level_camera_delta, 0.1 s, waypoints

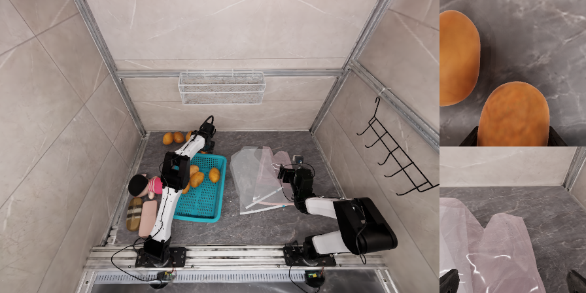R 357 757 504, 13 32 94, 99 -5 -12, 92. L -90 838 698, -4 88 47, 97 15 -20, 53. Camera 879, 0 76 65, 100 1 0

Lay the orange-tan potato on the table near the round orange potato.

R500500500 L496498507503498499517
